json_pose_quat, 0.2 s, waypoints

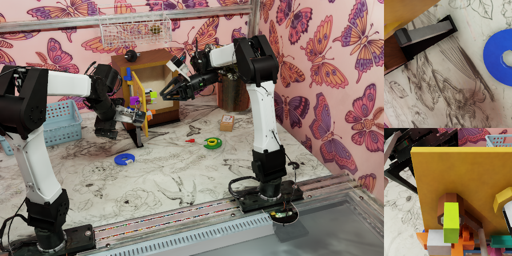R 366 -84 214, -5 97 -26, 100 5 0, 29. L 331 93 146, 50 -25 -83, -75 36 -56, 85. Camera -685 148 715, 82 -26 -51, -30 -95 0
{"right": {"position": [0.366, -0.084, 0.214], "rotation": [0.444, -0.545, -0.575, -0.418], "gripper": 0.029}, "left": {"position": [0.331, 0.093, 0.146], "rotation": [0.153, -0.509, 0.809, -0.252], "gripper": 0.085}}

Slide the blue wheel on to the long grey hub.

{"right": {"position": [0.369, -0.084, 0.228], "rotation": [0.454, -0.524, -0.573, -0.436], "gripper": 0.030}, "left": {"position": [0.327, 0.097, 0.116], "rotation": [0.036, -0.493, 0.852, -0.175]}}
